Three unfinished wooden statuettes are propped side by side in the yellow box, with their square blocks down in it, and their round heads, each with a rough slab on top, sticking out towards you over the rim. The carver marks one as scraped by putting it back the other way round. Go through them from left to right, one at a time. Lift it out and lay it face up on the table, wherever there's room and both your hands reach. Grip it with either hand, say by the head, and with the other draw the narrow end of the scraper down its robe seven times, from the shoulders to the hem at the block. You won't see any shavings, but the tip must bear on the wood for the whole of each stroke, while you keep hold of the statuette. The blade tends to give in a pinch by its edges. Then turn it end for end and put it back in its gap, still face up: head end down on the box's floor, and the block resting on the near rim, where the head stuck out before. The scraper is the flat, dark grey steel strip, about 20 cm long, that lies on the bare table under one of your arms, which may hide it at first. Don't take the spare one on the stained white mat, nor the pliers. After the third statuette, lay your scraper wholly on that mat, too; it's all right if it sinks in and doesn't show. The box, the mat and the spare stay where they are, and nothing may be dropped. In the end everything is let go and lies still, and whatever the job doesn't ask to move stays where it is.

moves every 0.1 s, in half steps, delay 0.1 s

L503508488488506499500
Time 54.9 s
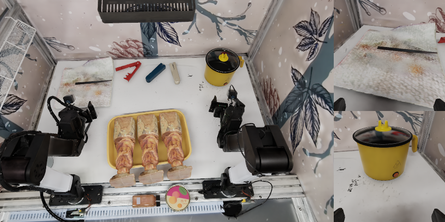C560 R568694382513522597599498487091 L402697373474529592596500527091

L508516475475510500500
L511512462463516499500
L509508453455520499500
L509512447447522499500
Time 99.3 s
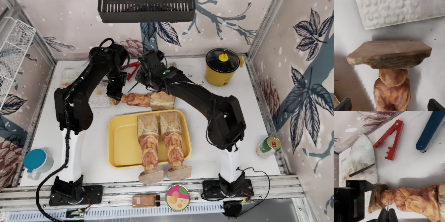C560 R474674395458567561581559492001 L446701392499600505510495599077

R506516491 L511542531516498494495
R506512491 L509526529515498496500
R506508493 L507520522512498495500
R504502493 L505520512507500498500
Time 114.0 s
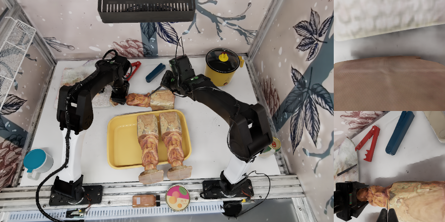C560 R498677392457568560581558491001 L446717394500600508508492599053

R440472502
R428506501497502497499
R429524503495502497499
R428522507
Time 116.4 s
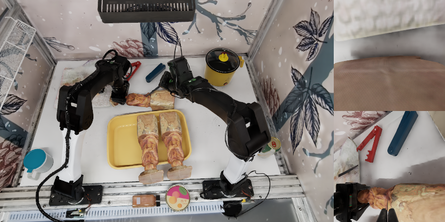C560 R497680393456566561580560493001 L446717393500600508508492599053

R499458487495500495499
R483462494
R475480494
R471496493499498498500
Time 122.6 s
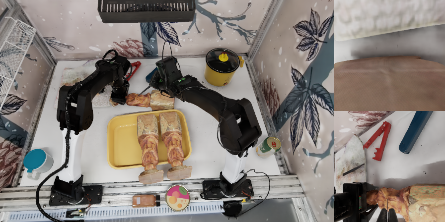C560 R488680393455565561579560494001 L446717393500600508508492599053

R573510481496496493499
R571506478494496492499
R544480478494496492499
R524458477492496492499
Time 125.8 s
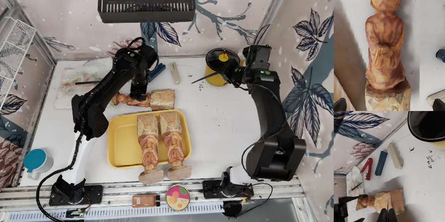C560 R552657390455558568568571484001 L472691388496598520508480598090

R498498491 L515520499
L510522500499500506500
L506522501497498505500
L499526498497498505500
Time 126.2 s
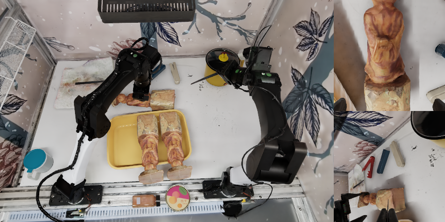C560 R552657389454557568568572486001 L475690388496598521508479597090

L498526500497498505500
L498526500497498505500
L498520501
L500520502
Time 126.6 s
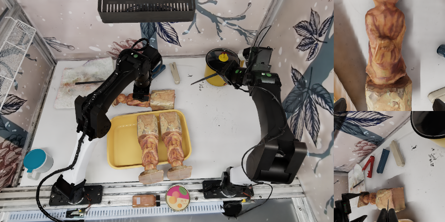C560 R552657389454557568568572486001 L475691388495598521508480598090

L500520500
L500518500
L500510500
hold
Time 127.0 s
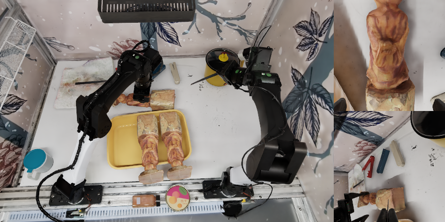C560 R552657389454557568568572486001 L474693387493598519508481598090

hold
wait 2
L490524508498500501500
L480552514493498502500
L476562515493498502500
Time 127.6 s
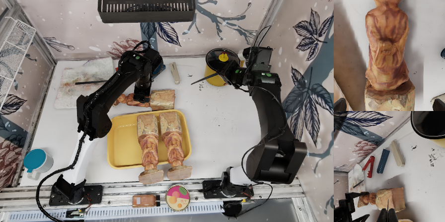C560 R552657389454557568568572486001 L474695388493598519508482598090

L480568522
L486564525
L493556529500500498500
L496544524
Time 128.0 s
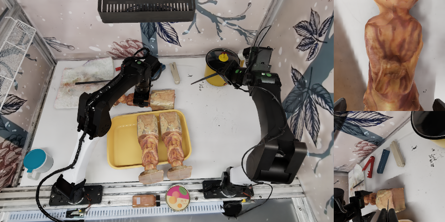C560 R552657389454557568568572486001 L472706389490598516507485599090

L498536516
L498528510500502498500
L497524505498502500500
L499520506
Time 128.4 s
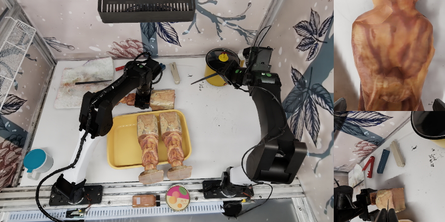C560 R552657389454557568568572486001 L472712390490598515507485599090

L499520504
L498522501496502501500
L498522500
L498524500
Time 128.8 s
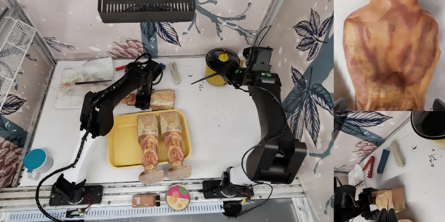C560 R552657389454557568568572486001 L473715391490598515507486599090

L500512500
L500504502
hold
hold
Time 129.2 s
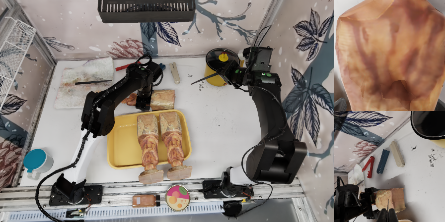C560 R552657389454557568568572486001 L473717391489598514507486599090

L499502498
hold
L499502498
L499502498
hold
L499502498
hold
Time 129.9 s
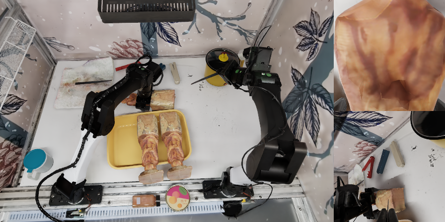C560 R552657389454557568568572486001 L473717391490598514508486599090

hold
hold
L496502499
L496502499498500500460
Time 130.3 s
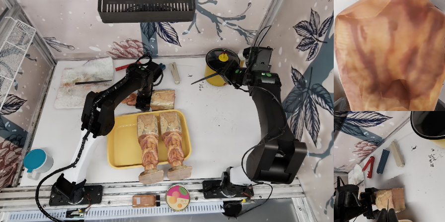C560 R552657389454557568568572486001 L473717391490598514508487599090

L496502499498500500460
L497502497498500501460
L497502497498500501460
L497502495498500501460
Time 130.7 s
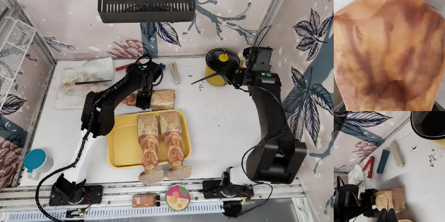C560 R552657389454557568568572486001 L473717391490598515508486599078

L496482493
L496460491496500501490
L495428486495500497490
L495394480494502492490
L498366491503502486490
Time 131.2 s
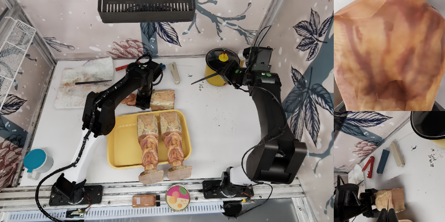C560 R552657389454557568568572486001 L472717390489599510508491599078

L509342514517502479490
L517360531526500477490
L518388529527500482490
L514416520522500487490
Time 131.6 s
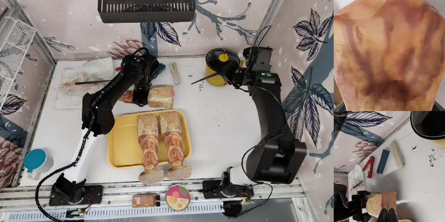C560 R552657389454557568568572486001 L471707389492599507508494599078

L513424515519500488490
L514422518522500487490
L515422522522500487490
L517424523524500487490
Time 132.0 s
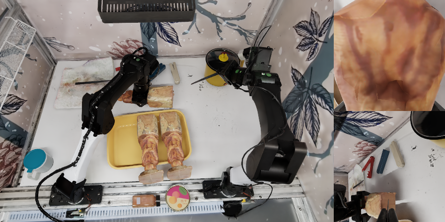C560 R552657389454557568568572486001 L471706388492600506508495600078

L515426522522500487490
L512436517519500488490
L509448513514500491490
L508468510510500494490
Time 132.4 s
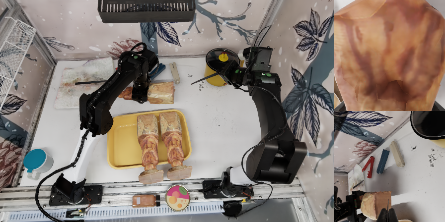C560 R552657389454557568568572486001 L472700390496599512508488599078

L505490505
L502508500
L501514496
L499514496
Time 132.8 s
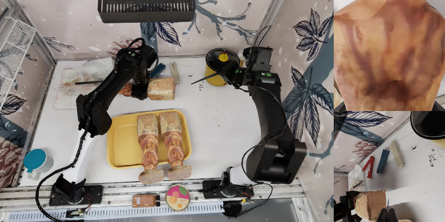C560 R552657389454557568568572486001 L473695391498599516507484598078

L499512496
L500512498
L502506500
L502504500
L502504500
L502504500
L502504500
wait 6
L499498487500510498490
L499492471499520496490
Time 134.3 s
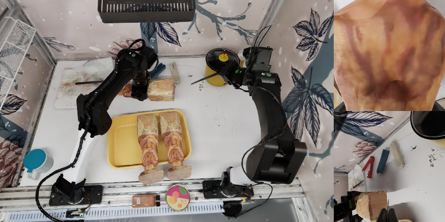C560 R552657389454557568568572486001 L472697390498599515508485599078

L493482443498536493490
L493454428500548490490
L496436423503554486490
L498432421504556484490
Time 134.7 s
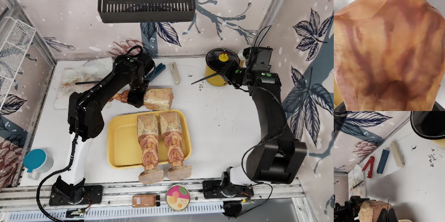C560 R552657389454557568568572486001 L469699381499600509522491597078

L504452441501546486490
L501470435497546489490
L498482425492548490490
L494488431491540494490
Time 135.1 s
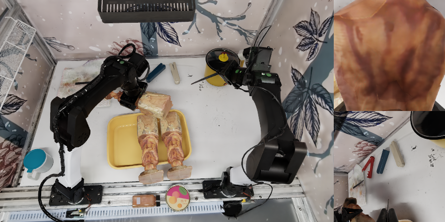C560 R552657389454557568568572486001 L469691372508599510542488590078

L495478420491542494490
L494470414492544490490
L496476425492538492490
L492478416488542491490
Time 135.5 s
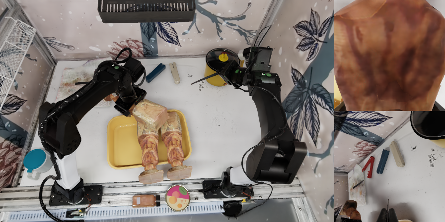C560 R552657389454557568568572486001 L467688362511599506558489581078

L491480409485544492490
L492490422485538494490
L491486411485542494490
L491486403483544492490
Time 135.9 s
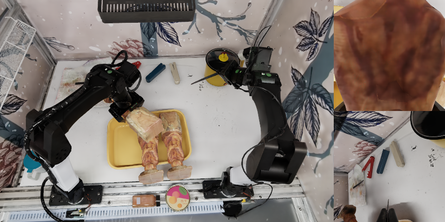C560 R552657389454557568568572486001 L465684353514599502571488569078

L492492416483536494490
L488490406481540493490
L487490400479544493490
L488498415481536495490
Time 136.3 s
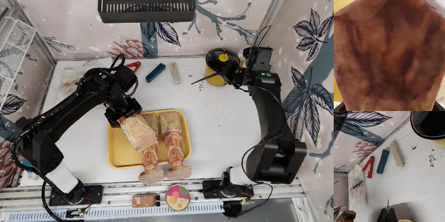C560 R552657389454557568568572486001 L464682344516599498582487555078

L488496405477540494490
L488498398477544494490
L486506390475548494490
L483510383473550493490
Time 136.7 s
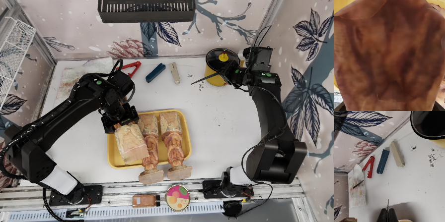C560 R552657389454557568568572486001 L462680334518598493591486539078

L487524400475542494490
L491538420479534495490
L497562444481522495490
L503576462484512496490
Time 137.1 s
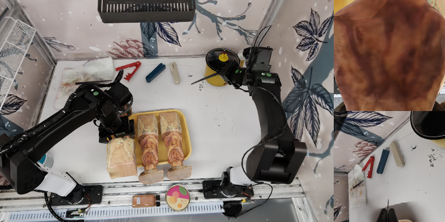C560 R552657389454557568568572486001 L460683323517597486597486520077

L506560475486506497490
L508554477486504497490
L507548479486504497490
L502554474484502498490
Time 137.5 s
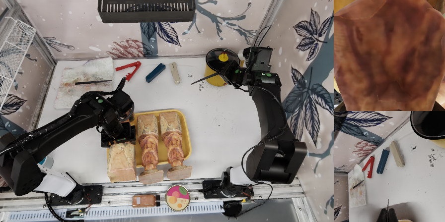C560 R552657389454557568568572486001 L461691323518597486597484517077

L497552468482502500490
L499540469481502502490
L497534468481502502490
L496532466479502503490
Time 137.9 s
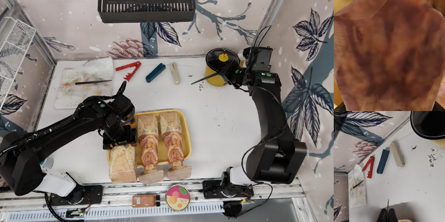C560 R552657389454557568568572486001 L461696323519597487597484517077

L491536461476502505490
L490536456474502506490
L488538456474502506490
L488538458474502506490
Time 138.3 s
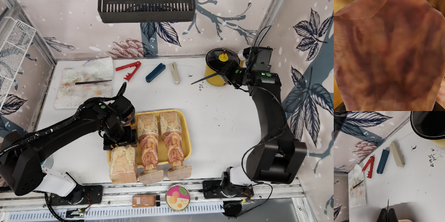C560 R552657389454557568568572486001 L461698322519597487597483517077

L490534458476502506490
L491528463476500506490
L492524463476500506490
L492522465476500506490
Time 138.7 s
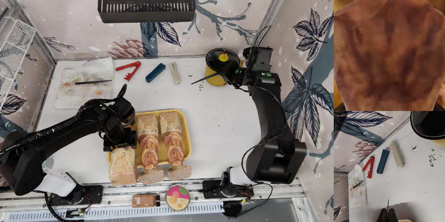C560 R552657389454557568568572486001 L460700321519597486597484516077

L492522465478500507490
L492522465478500505490
L492518467480500505490
L493510471485500504490
L495502480489500502490
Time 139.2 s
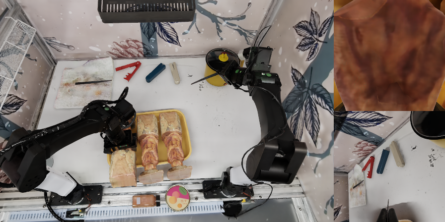C560 R552657389454557568568572486001 L460703319517597480598487517077

L496498485494500501490
L495498488
L496498493
L497498497
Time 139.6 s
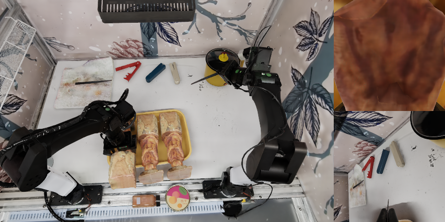C560 R552657389454557568568572486001 L460703317516596476598488518077

hold
L500498500500500500514
L500498500500500500509
L500498500500500500508
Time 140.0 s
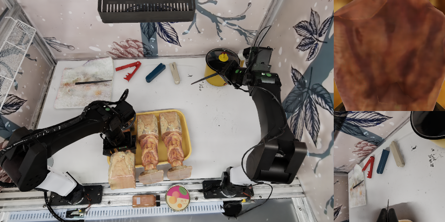C560 R552657389454557568568572486001 L460703316517595475598488518083

L497504512505500503500
L496508517507500504500
L496508517509502504500
L496508516507500504500
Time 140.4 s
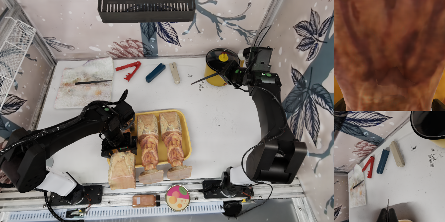C560 R552657389454557568568572486001 L460702315518595473597487519086

L492494523505502503500
L490480526
L481454526497502505500
L469440519492502508500
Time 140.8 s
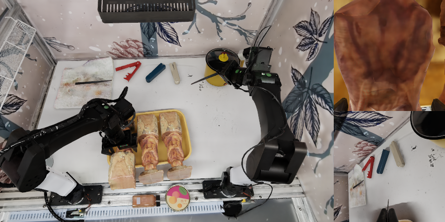C560 R552657389454557568568572486001 L460699319518596477598486517086

L476424515491498512500
L484418506495496513500
L512434501502496519500
L536454496507494522500
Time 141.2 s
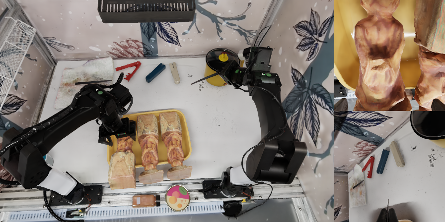C560 R552657389454557568568572486001 L460686325518597481597486518086

L539480491505494524500
L549496493508492525500
L549502500510492525500
L553502503515492524500
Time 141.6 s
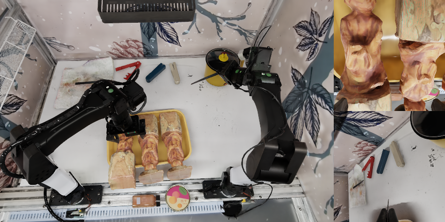C560 R552657389454557568568572486001 L469680324510599487598492516086

L541504502512494519500
L528504503508494516500
L520506501505496514500
L520506501503498511500
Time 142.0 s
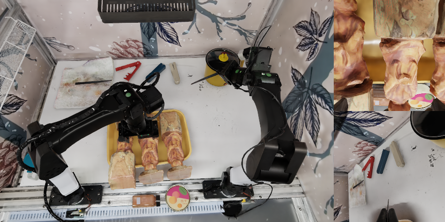C560 R552657389454557568568572486001 L478679324504600494599497515086

L517508496503500511500
L515508497502500511500
L511508498502498509500
L509508498500498508500
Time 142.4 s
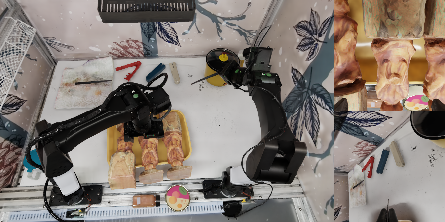C560 R552657389454557568568572486001 L483679324503600496599498513086

L509508498500500508500
L513508499500500508500
L507510498500500508500
L500512498500498508500
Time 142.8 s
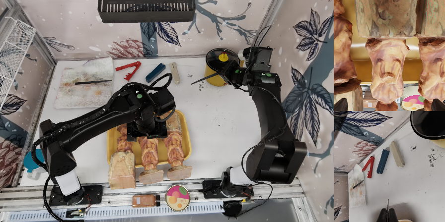C560 R552657389454557568568572486001 L485678324502600498599498512086

L494512499498498508500
L494512499498498508500
L494512499498498508500
L494512499498498508500
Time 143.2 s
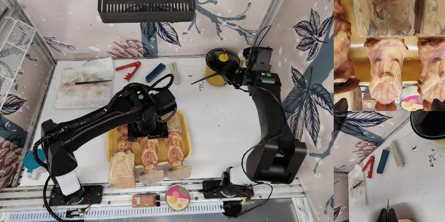C560 R552657389454557568568572486001 L486678324502600498599499512086

L496510499499498506500
L496506499
hold
hold
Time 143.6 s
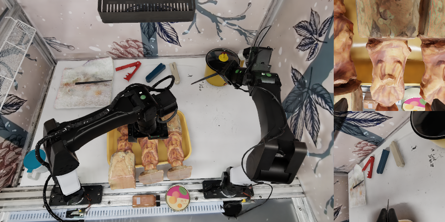C560 R552657389454557568568572486001 L485679324499600497599501513086

hold
L502530500500502500500
L506560501500504498500
L510572502503504497500
L518574509507506489500
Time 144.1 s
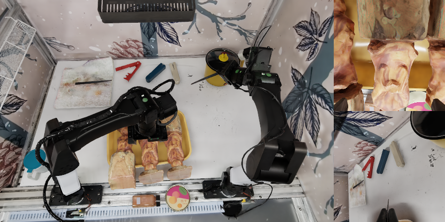C560 R552657389454557568568572486001 L484685323496600495599505513086

L527564515510506484500
L527556517510504484500
L529536517510504484500
L521528515508504485500
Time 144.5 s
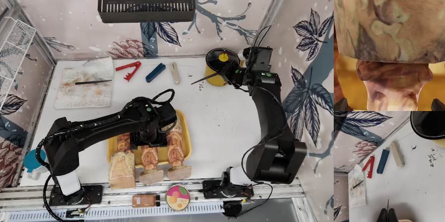C560 R552657389454557568568572486001 L484697323496600496599504513086

L512526511504504491500
L502526507503504495500
L501522506501504496500
L499520504
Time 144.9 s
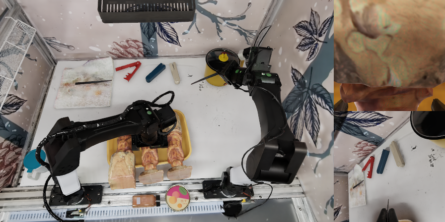C560 R552657389454557568568572486001 L485701324498600497599502513086

L499520504500504498500
L497522503
L497522503500504500500
L499520504
